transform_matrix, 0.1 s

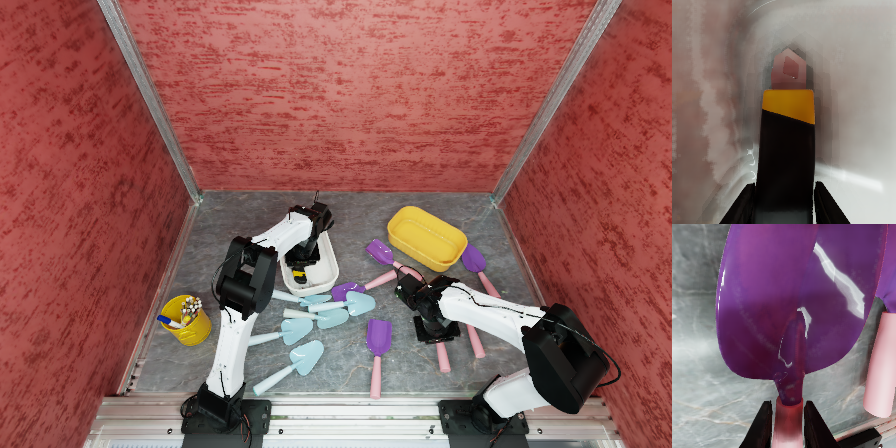R 180 -225 42, 2 -33 -94, 5 -94 33, 18. L 409 168 31, 10 24 -97, 21 -95 -22, 37. Camera -125 62 887, 63 -1 -78, 0 -100 2
right matrix: 0.998 0.053 0.022 0.180 0.058 -0.943 -0.327 -0.225 0.004 0.328 -0.945 0.042; gripper: 0.018
left matrix: 0.972 0.215 0.095 0.409 0.187 -0.952 0.241 0.168 0.142 -0.217 -0.966 0.031; gripper: 0.037

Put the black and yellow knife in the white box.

right matrix: 0.998 0.043 0.053 0.185 0.058 -0.946 -0.319 -0.221 0.036 0.322 -0.946 0.025; gripper: 0.000
left matrix: 0.951 0.256 0.175 0.422 0.210 -0.946 0.246 0.171 0.229 -0.197 -0.953 0.034; gripper: 0.000
